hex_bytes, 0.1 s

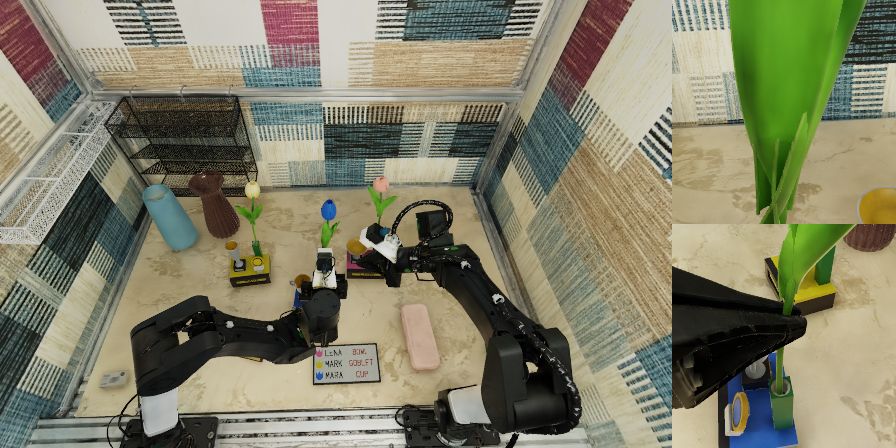R 53 677 425, -87 44 21, 24 1 97, 0. L -35 695 446, -2 6 100, 100 5 2, 4. Camera 887, -1 78 62, 100 1 0

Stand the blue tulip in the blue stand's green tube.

800800800800800800FFF7D67FB801800800800FFF
